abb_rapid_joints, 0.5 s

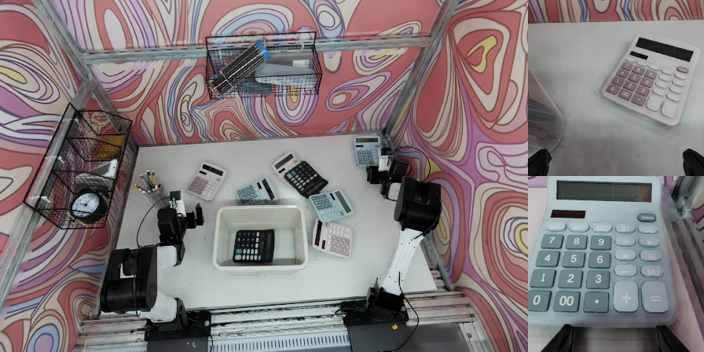R joints -22 130 71 25 -16 -11, 539 -466 13, 84 -4 -54, -4 -100 1, 55. L joints 0 89 21 42 1 2, 382 304 79, 90 0 -44, -1 -100 -2, 95. Camera -128 24 997, 56 -2 -83, -6 -100 -2
T_ROB_R: MoveAbsJ [-21.5,130.4,71.1,24.8,-16.1,-10.7], vmax, fine, tool0;
T_ROB_R: g_MoveTo 54.9;
T_ROB_L: MoveAbsJ [0.4,88.9,21.4,42.2,1.0,2.2], vmax, fine, tool0;
T_ROB_L: g_MoveTo 95.2;

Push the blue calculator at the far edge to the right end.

T_ROB_R: MoveAbsJ [-19.9,134.8,79.1,21.3,-16.6,-9.8], vmax, fine, tool0;
T_ROB_R: g_MoveTo 56.1;
